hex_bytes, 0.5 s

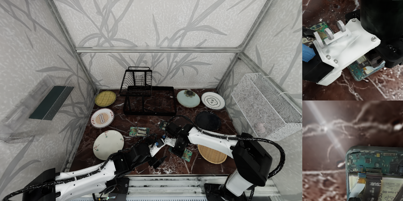R 156 767 218, -7 99 -10, 49 13 86, 0. L 50 675 206, 74 51 44, 51 0 -86, 94. Camera 795, 0 77 64, 100 0 0

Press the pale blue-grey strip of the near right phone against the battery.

7E97F078E7EE7F1807FFF800800800800800800006
